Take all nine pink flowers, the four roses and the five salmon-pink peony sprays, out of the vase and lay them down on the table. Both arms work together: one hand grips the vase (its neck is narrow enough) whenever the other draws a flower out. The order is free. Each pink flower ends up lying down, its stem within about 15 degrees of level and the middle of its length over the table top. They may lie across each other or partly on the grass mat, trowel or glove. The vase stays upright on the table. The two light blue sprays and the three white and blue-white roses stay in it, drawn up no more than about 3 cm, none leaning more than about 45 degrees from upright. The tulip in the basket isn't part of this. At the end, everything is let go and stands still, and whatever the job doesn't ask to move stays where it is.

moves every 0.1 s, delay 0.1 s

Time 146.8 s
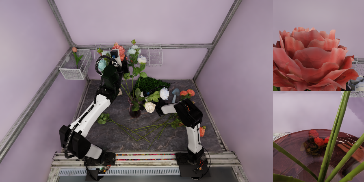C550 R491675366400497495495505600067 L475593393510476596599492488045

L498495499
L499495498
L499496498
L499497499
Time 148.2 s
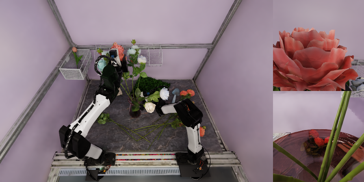C550 R491675366400497495495504600067 L474592393509475596599492489045

hold
L500502501
L501503501
L501503501
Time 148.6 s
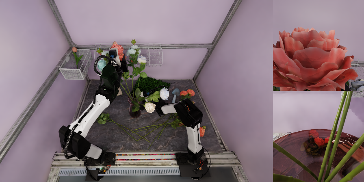C550 R491675366400497495495504600067 L474591393509473596599491489045

L498497500
L496491500500499501500
L491480498501498501500
L488470497502497501500
L485464496502496501500
L484465496500496501500
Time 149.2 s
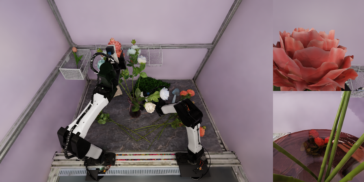C550 R491675366400497495495504600067 L471583391506469595599491491045

L482466496498496501500
L481468496495496501500
L479471496493496501500
L479476498490496501500
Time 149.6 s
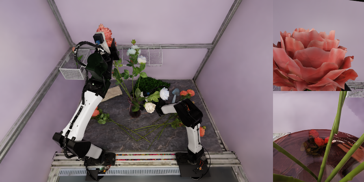C550 R491675366400497495495504600067 L462563385500462592599490496045

L475495498485494500500
L473512498481492499500
L480533503478493499500
L486542506478495498500
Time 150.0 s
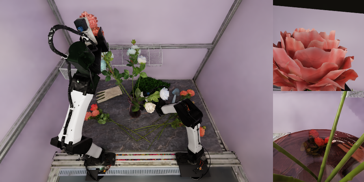C550 R491675366400497495495504600067 L451550378492463593599489504045

L495538508482498498500
L499528507488500498500
L501519506492501498500
L502514504495501498500
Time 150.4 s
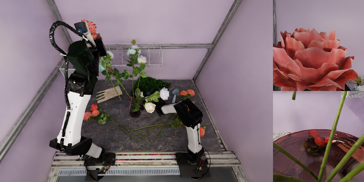C550 R491675366400497495495504600067 L448557379488476596599490510045

L503512504496501497500
L503511505496501497500
L503510505496501498500
L504509505497501499500
